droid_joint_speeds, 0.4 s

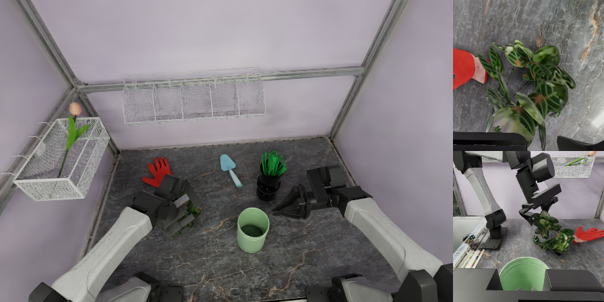R joints 10 72 52 -39 -80 -58, 210 -103 206, -8 99 -14, 100 8 -1, 12. L joints -23 65 55 -59 -10 33, 215 268 141, 39 2 -92, -75 -58 -33, 74. Camera -96 43 858, 66 1 -75, 0 -100 -2

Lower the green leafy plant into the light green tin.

[0.00, 0.00, 0.00, 0.00, 0.00, 0.00, 0.82, 0.01, 0.05, -0.07, 0.12, 0.00, 0.01, 0.00]
